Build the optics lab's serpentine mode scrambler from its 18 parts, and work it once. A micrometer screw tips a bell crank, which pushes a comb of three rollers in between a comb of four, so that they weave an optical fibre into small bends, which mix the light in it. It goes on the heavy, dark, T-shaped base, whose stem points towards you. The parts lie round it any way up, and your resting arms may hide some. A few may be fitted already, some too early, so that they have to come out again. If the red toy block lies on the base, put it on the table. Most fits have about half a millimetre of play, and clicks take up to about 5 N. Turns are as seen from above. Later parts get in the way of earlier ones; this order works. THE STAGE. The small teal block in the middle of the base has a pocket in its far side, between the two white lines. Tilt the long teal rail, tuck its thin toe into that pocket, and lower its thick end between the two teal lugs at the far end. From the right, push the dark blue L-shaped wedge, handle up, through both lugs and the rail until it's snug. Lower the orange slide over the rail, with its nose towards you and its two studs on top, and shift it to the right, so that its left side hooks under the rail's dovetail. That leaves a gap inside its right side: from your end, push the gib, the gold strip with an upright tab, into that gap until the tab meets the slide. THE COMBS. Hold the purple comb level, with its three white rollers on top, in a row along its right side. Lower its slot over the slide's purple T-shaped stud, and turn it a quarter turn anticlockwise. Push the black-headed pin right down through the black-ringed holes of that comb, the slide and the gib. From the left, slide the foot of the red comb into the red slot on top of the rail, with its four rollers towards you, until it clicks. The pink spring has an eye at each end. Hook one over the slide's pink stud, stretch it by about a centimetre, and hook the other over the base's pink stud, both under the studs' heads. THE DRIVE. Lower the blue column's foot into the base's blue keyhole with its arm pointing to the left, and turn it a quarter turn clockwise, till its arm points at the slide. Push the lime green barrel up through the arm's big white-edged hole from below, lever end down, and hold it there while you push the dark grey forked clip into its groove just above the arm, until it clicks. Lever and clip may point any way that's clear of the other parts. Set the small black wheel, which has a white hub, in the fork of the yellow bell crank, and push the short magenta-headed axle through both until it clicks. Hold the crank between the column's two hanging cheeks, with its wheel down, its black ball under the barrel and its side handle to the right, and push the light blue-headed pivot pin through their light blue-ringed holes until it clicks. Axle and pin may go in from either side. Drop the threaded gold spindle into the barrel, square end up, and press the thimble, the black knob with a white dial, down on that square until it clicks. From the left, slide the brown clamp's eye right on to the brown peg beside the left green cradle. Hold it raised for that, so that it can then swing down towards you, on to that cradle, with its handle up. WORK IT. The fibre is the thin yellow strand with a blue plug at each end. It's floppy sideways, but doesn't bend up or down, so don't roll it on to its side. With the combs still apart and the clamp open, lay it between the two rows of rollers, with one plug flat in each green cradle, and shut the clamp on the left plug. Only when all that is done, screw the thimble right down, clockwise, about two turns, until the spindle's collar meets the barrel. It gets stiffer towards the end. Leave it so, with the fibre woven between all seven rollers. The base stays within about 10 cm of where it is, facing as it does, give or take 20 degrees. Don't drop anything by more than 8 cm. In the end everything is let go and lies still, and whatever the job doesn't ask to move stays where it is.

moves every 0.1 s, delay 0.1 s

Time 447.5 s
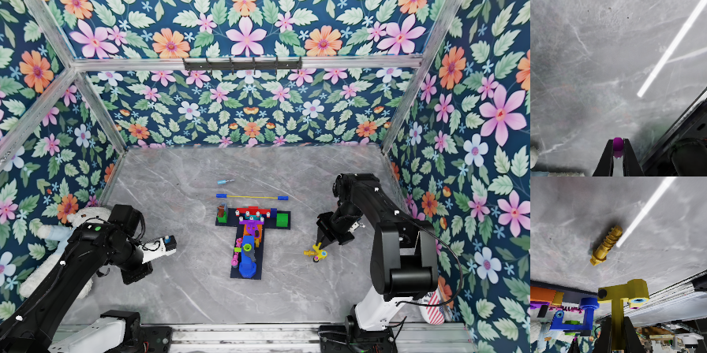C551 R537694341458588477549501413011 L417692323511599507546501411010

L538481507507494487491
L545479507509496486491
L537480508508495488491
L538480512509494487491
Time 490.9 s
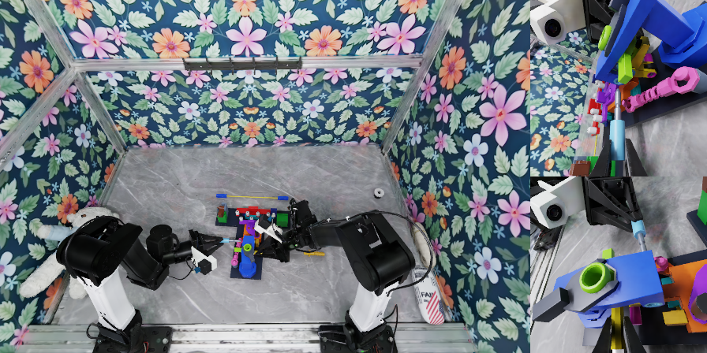C551 R490705340412546486506539592011 L462703350589525538496587452013

R500498502
R500498502
R500498502
R500498502
R499498501
R499498501
R499498501
R499498501
R499498501
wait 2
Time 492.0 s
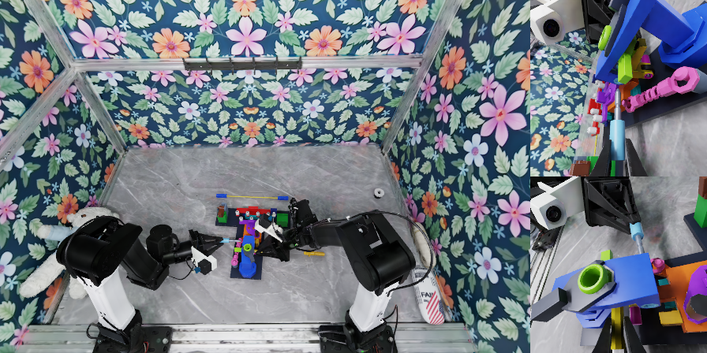C551 R490704340412545487506538592011 L462703350589525538496587452013

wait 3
R500499501501500500490
R500499502
R500499503
R501499503501499499490
R501500503
R501501501501499499490
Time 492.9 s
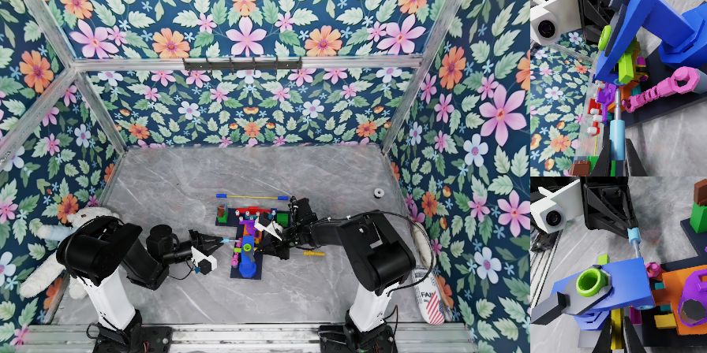C551 R489703342412545488506536593011 L462703350589525538496587452013

R502504500
R502504500501500498490
R502503501
R502503501
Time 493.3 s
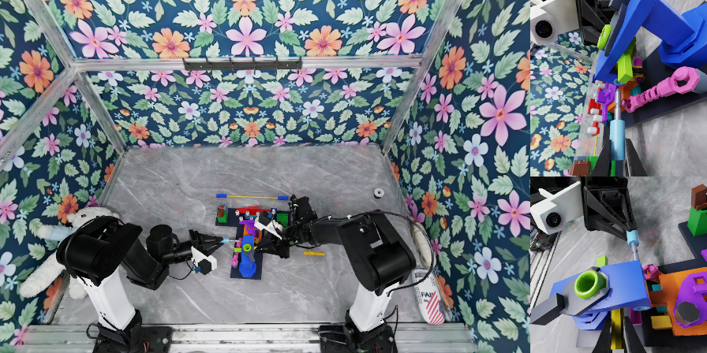C551 R489703342412545488505535594011 L462703350589525538496587452013

R502503501
R501503501
R501503501
R501503501
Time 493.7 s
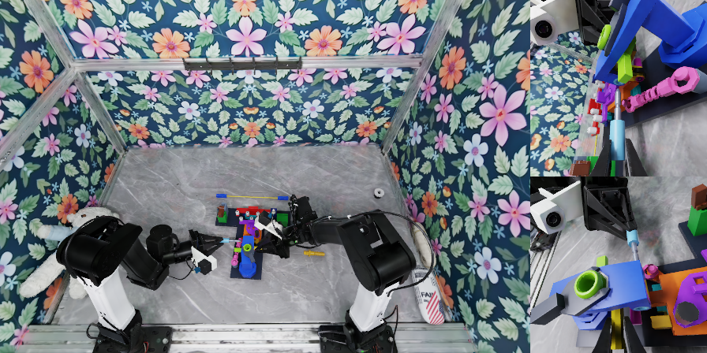C551 R490703342412546488505535594011 L462703350589525538496587452013

R501503500
R501503500
R501503499
R501503499
